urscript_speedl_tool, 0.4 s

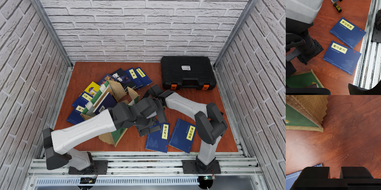R 101 882 413, -27 95 16, 50 0 87, 0. L 18 699 281, 48 83 29, 27 17 -95, 71. Camera 928, 1 84 54, 100 -1 0

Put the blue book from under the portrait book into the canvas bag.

speedl(in_tool([0.000, -0.001, 0.001, 0.00, 0.00, 0.00]), a=5) # right
rq_move(255) # right
speedl(in_tool([-0.011, 0.237, 0.153, -0.16, -0.04, 0.68]), a=5) # left
rq_move(11) # left
